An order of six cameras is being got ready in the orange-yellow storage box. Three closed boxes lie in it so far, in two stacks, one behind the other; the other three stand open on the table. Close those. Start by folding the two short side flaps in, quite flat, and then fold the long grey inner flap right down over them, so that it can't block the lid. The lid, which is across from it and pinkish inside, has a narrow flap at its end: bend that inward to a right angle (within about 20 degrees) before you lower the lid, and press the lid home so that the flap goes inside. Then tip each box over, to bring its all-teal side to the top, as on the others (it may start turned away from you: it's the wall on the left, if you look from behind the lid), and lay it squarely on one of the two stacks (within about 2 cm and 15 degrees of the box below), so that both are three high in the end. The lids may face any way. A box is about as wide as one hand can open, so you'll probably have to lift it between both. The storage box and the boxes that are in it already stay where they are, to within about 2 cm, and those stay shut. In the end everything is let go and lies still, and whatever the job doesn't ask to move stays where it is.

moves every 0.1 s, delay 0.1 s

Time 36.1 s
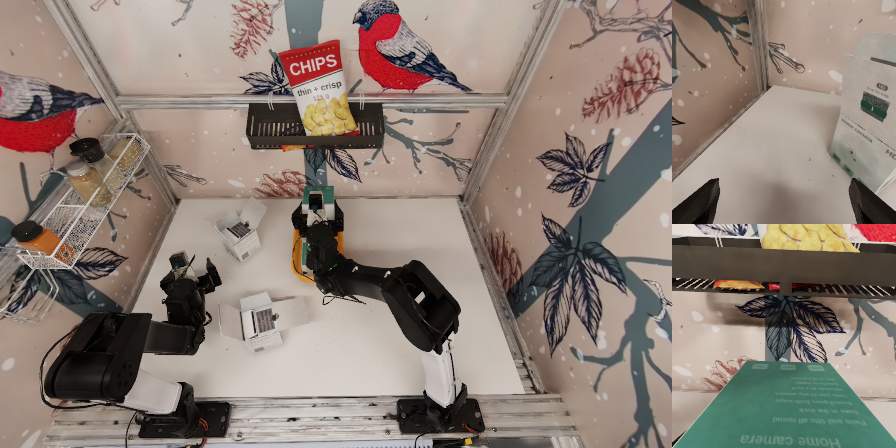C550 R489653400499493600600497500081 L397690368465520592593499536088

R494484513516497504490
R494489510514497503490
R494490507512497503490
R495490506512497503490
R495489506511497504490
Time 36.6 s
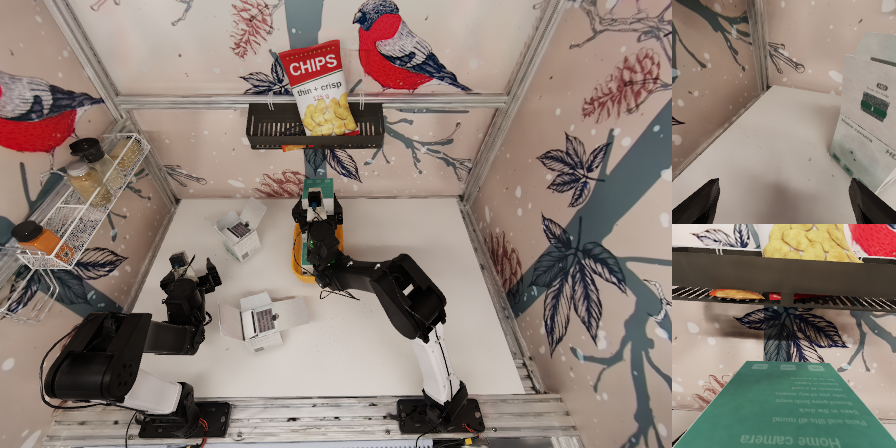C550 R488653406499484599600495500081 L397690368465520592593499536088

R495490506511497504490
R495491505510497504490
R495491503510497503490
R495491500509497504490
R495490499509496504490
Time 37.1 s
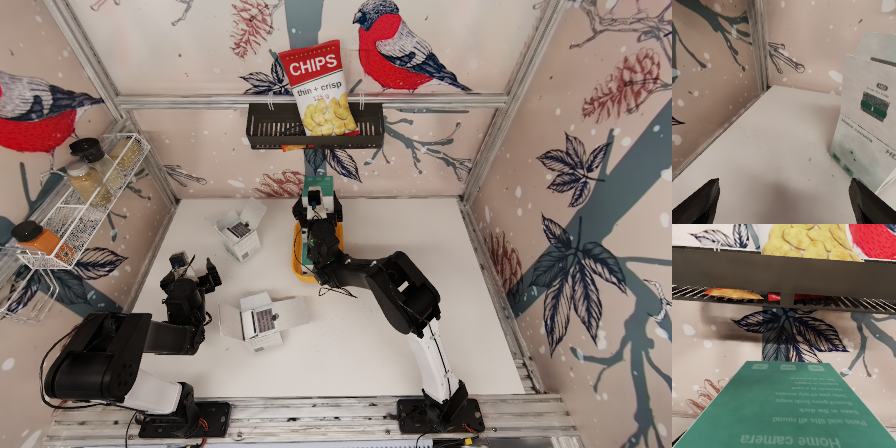C550 R488654409500482598600494499081 L397690368465520592593499536088

R495489498509496504490
R495489498509496504490
R496490498508497504490
R495490498508497504490
R496491497507497504490
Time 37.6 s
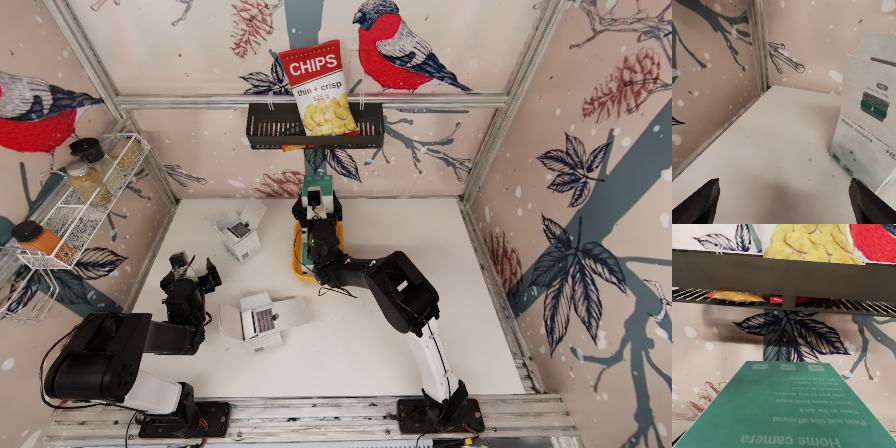C550 R488654409499480598600494500081 L397690368465520592593499536088

R498490497506498504490
R500488497505499504490
R501489497504500504490
R501493498503500502490
R501497499
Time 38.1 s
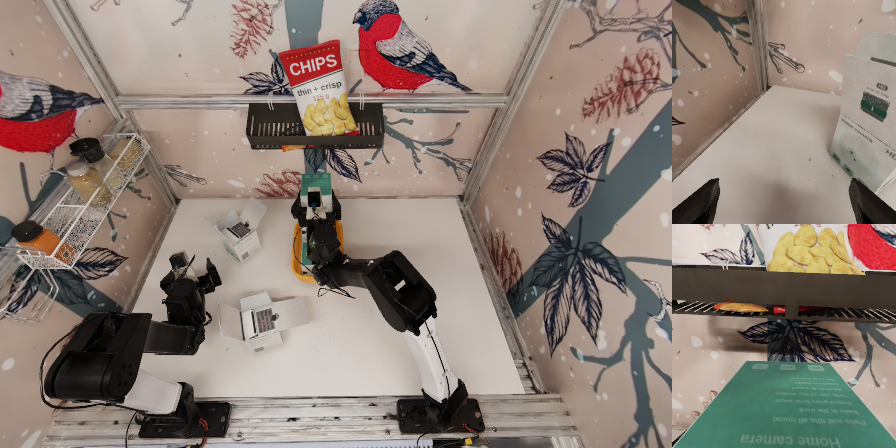C550 R487651408498475597600497502081 L397690368465520592593499536088

hold
R500503500
R499503500
R500503501
R500503501
R500503501
R499503500
R499503500
R500503500
R500503501
R500503501
R499503500
R499503500
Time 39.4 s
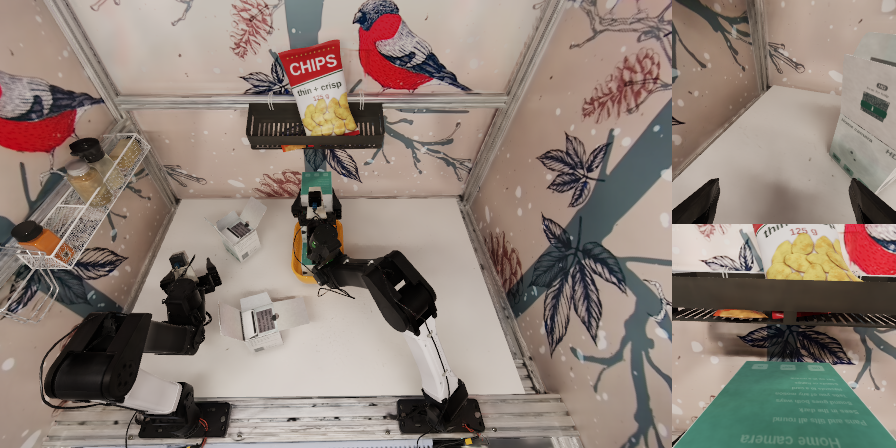C550 R487651408498473596600498502081 L397690368465520592593499536088

R500502500
hold
R499504499500500501490
R498506498501500501490
R498510497
R499510497502500502490
R500509497503500502490
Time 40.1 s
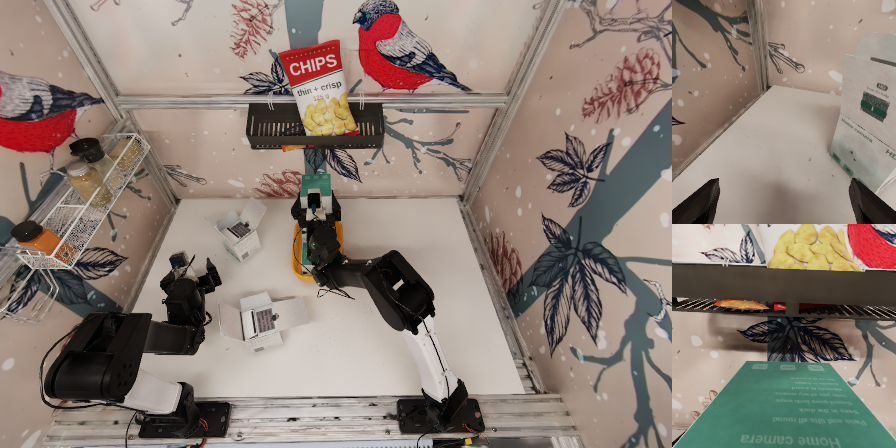C550 R487653409497474597600497502081 L397690368465520592593499536088

R500508496503500502490
R501507496
R501507496501500501490
R500514498498500499490
R499522499496501497490
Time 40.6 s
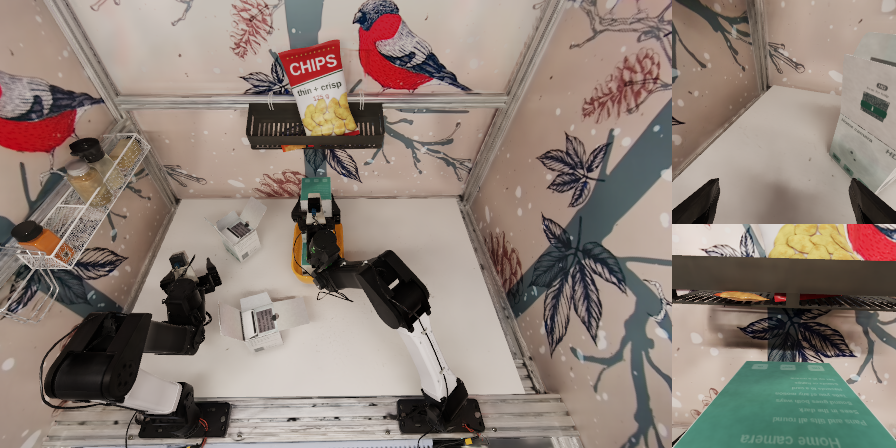C550 R487656409498473596600497502081 L397690368465520592593499536088

R498528500494501495514
R498533501492501493507
R498544502486501487506
R498554502481501480500
R499560502478501475500
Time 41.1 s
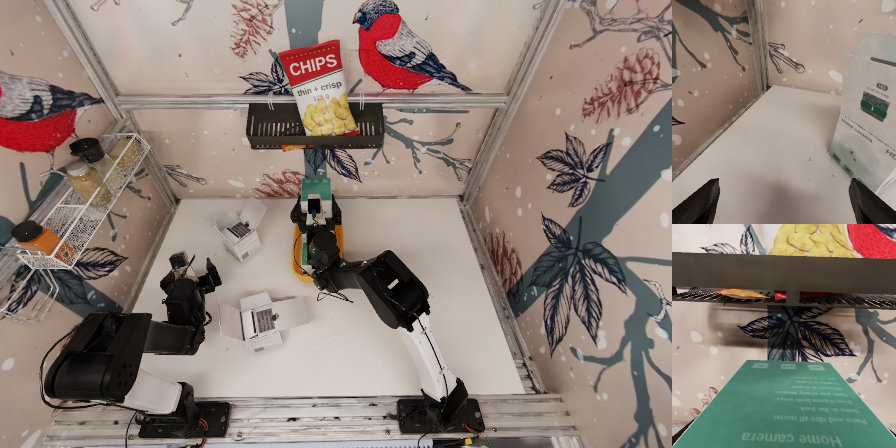C550 R487657409498473596600497501087 L397690368465520592593499536088

R500564501476502471500
R501560501476502474500
R502559500476503477500
R503554500478503481500
R503549499481503484500
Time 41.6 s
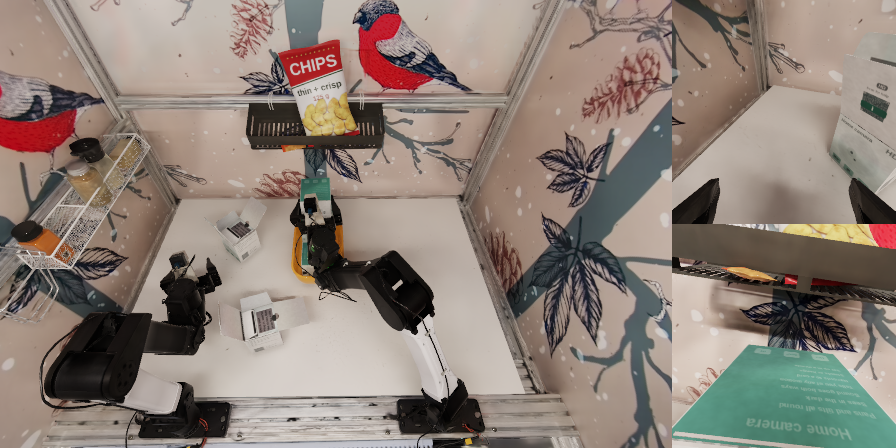C550 R486660409495481598599486503088 L397690368465520592593499536088

R503534499488503492500
R502518498494502500500
R502512498499502506500
R502507498504501512500
R501496497508500513500
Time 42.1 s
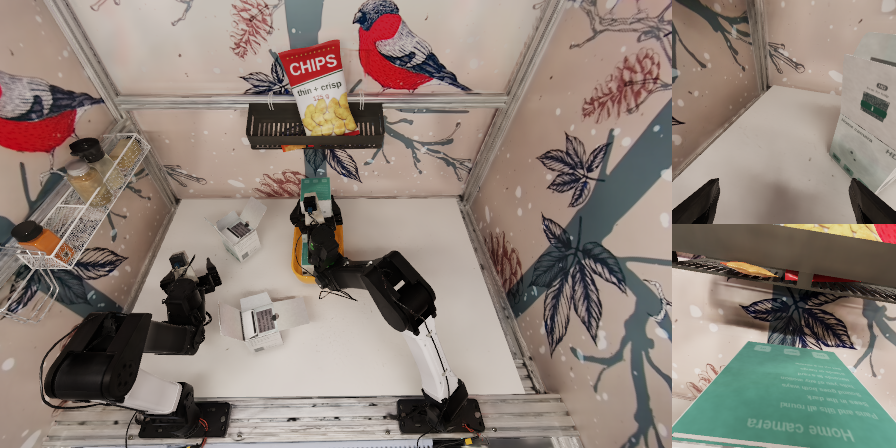C550 R486660409495483598599485503088 L397690368465520592593499536088

R501485496510500511500
R501486497507500508500
R500488497505500506500
R500493498503500504500
hold
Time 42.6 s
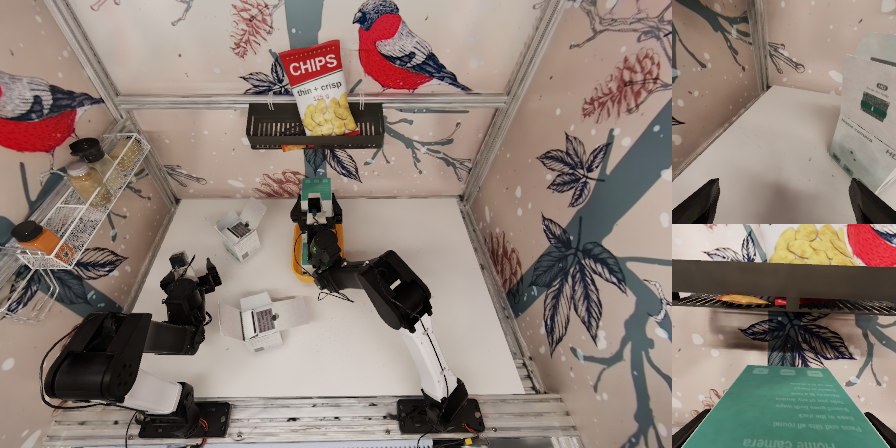C550 R487655408497472596600497502088 L397690368465520592593499536088

R498506500
R498508501
R498508501497501499500
R498508501497501499500
R498508501497501499500
R499508501
R499507501
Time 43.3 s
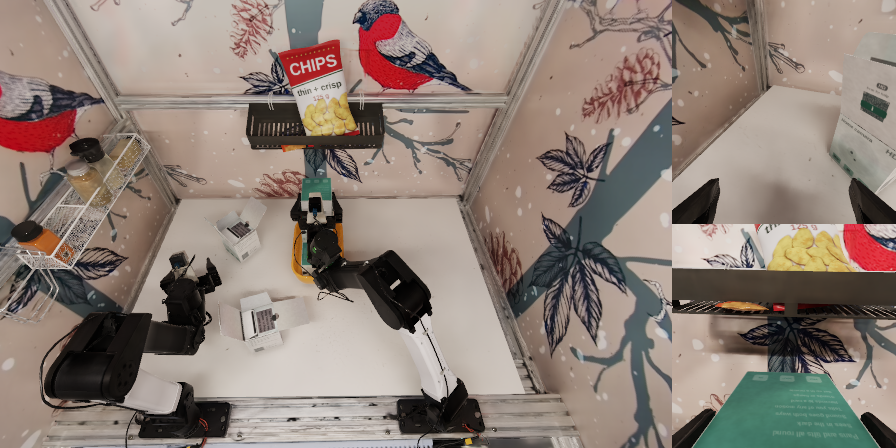C550 R487654408498471596600498502088 L397690368465520592593499536088

R499505501
R499503500
hold
hold
hold
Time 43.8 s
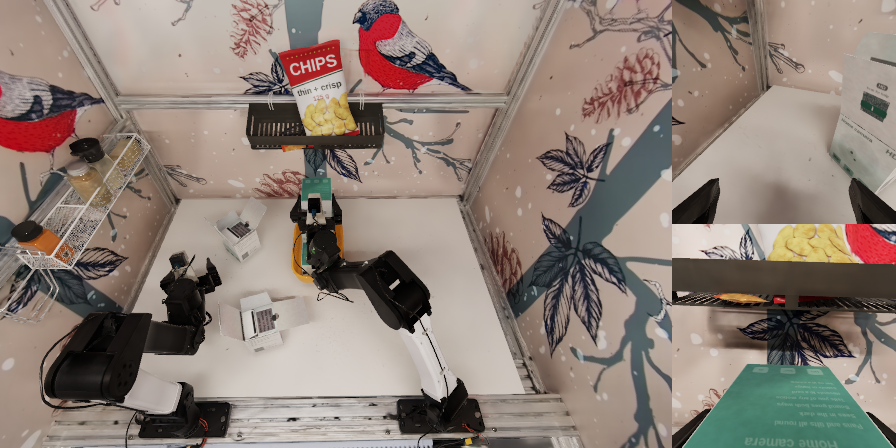C550 R487656408498473596600497501088 L397690368465520592593499536088

R499496500 L501508492492502499460
R499493500499500499500 L502515484484505498460
R499482501 L502512477477507496460
R499471500 L502512474473508495460
R500460499 L503514472469510494460
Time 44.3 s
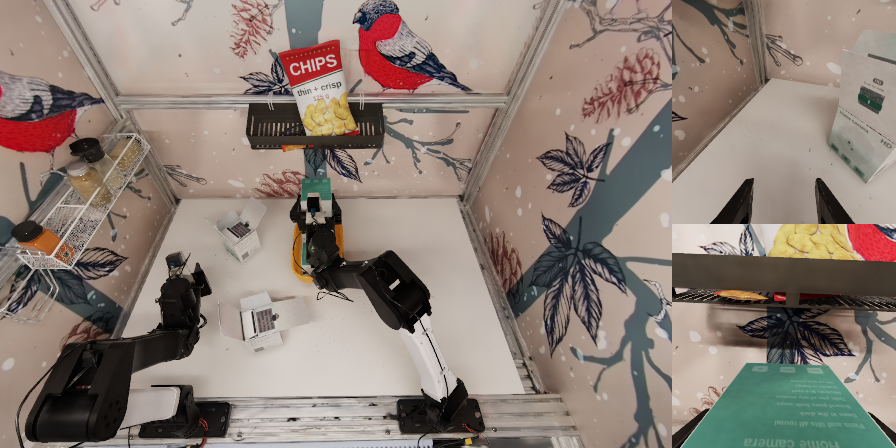C550 R486656409498475597600496501088 L397687365469528591595500533030

R501449496 L505518470467511494480
R503439494503499502500 L505520465465512494500
R504435493504499503500 L507518463465513493500
R505442483503499503500 L507513462466514493500
R505453474 L508509461468515492500
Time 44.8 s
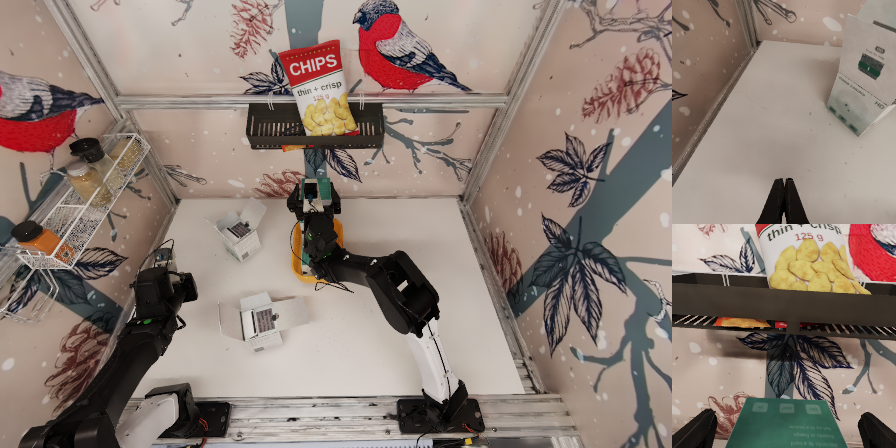C550 R486644409499476597600495500088 L395685356479555581597502524000

R501476465497497498460 L509508463472514492500
R498498460493495495460 L511507466475513493500
R496514460489494492460 L511506469478513493500
R499511473491496494460 L510506476483510495500
R500510472491496495460 L505502480486509496500
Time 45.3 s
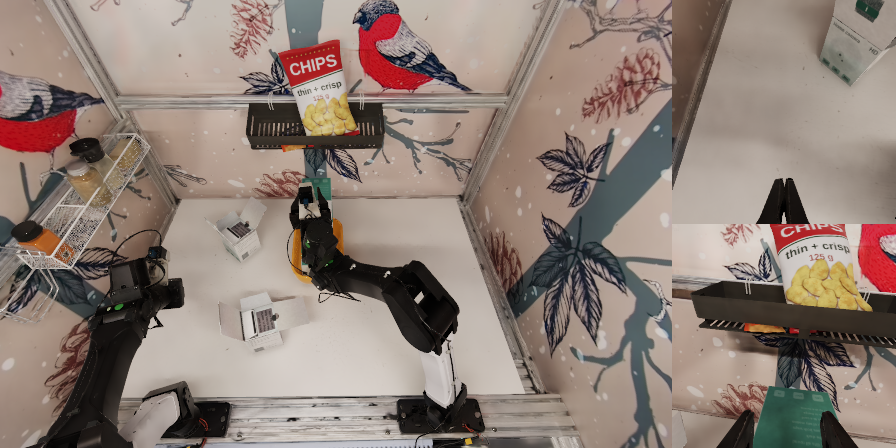C550 R482641397491483598599491508030 L395683346492576564599500512000

R501509469491495495480 L503497483487509497500
R500512460489494494500 L498491486488509498500
R501504469492495497500 L500492489491508498500
R502504469492495497500 L504498490493506498500
R503510468491495496500 L507502491495505498500
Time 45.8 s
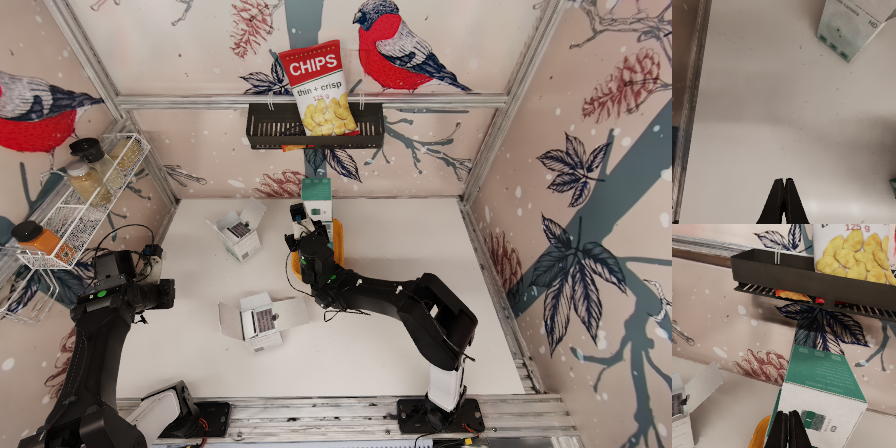C550 R479648386482496598597484517000 L393681343497583555600500506000

R502516461488494494500 L506502494497503498500
R502509469491495496500 L504500496498502498500
R503509470491495496500 L504499497498502498500
R504512468491495495500 L503499498
R502517460489493494500 L501498499
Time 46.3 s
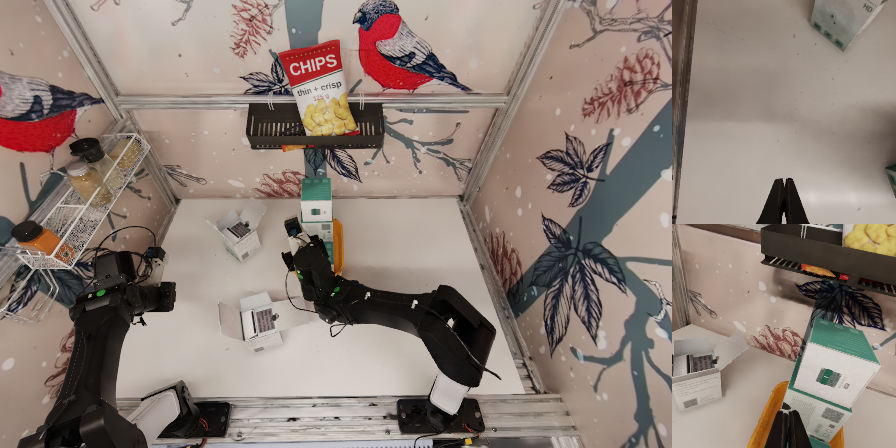C550 R476653374474509596594480527000 L394682341500585552600498503000

R499517456488491494500
R500517457487491494500
R501518459487491494500
R501520458487491494500
R500522457486490493500
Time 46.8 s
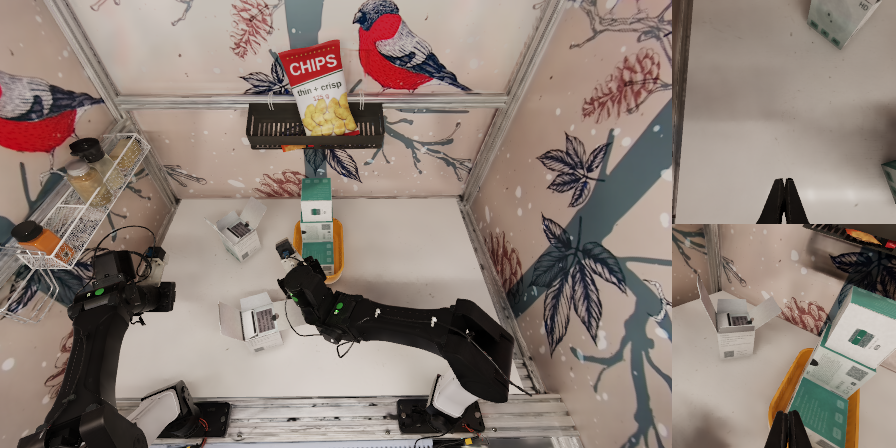C550 R472661357464528589588477543000 L395681341502586551600497501000

R500521459487491494500
R500520460487490494500
R500520459486490494500
R500517462487490495500
R498516461487489496500
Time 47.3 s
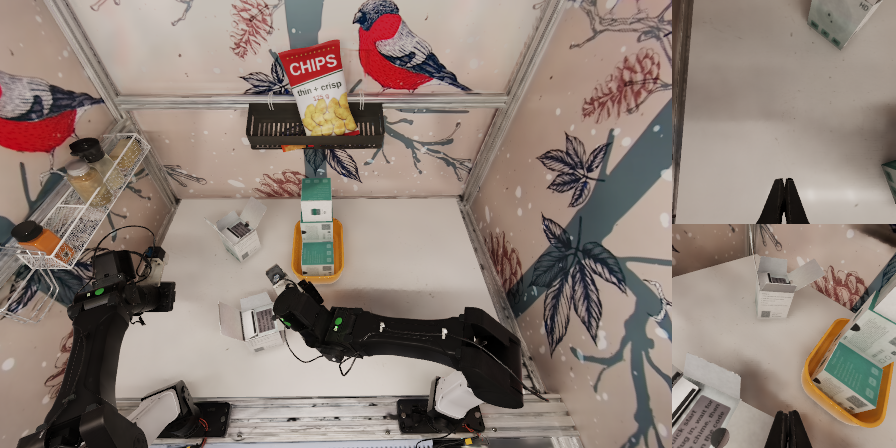C550 R469669343457544579579477556000 L395681341502586551600497502000

R496514461487489496500
R496509465488490498500
R494508465487489498500
R491508464486488498500
R492506469488489499500
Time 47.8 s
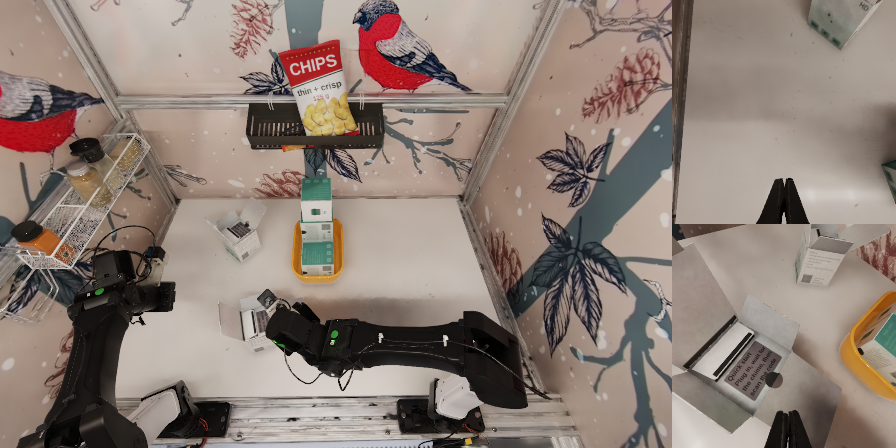C550 R466679327451561562567481572000 L395681341502586551600497502000

R491509469488489498500
R491512473488490497500
R490511475489490497500
R492509479491491498500
R493507483492493499500
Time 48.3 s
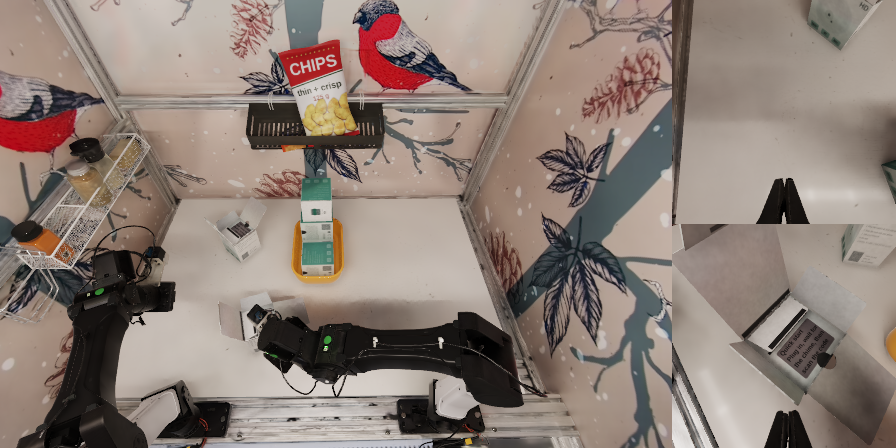C550 R462683316447571546556489582000 L395681341502586551600497502000

R493504486493494499500
R492502489494494500500
R493501490495495500500
R494501491496495500500
R494501492497495500500
